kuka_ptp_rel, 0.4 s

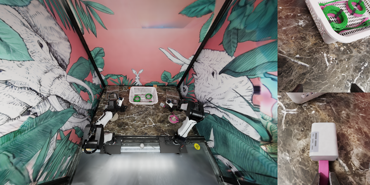R joints -19 112 50 -10 -50 -67, 370 -298 16, 45 65 -61, 82 -57 0, 12. L joints 0 73 34 -7 28 5, 320 212 113, 59 -50 -63, -42 -86 29, 62. Camera -119 63 900, 63 -1 -77, 0 -100 2

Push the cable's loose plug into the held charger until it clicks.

R: PTP_REL {A1 0.01, A2 -0.11, A3 0.11, A4 -0.57, A5 0.13, A6 -0.17}
R: GRIP(25.6)
L: PTP_REL {A1 4.84, A2 -0.73, A3 -1.47, A4 0.92, A5 0.28, A6 2.49}
L: GRIP(53.7)
